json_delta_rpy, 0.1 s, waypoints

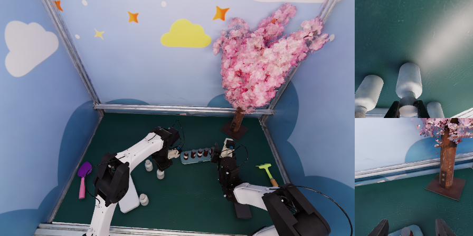R 395 -225 169, 98 -13 -14, -15 -98 -13, 54. L 324 79 83, -7 9 -99, -80 -59 0, 22. Camera -56 -1 860, 68 0 -73, -1 -100 0

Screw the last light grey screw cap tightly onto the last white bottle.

{"right": {"position": {"x": -0.3, "y": -23.8, "z": 10.0}, "rotation": {"roll": -0.2, "pitch": -1.3, "yaw": -1.7}}, "left": {"position": {"x": 8.0, "y": -10.8, "z": 5.3}, "rotation": {"roll": -3.4, "pitch": -2.4, "yaw": 2.9}, "grip": 0.00}}
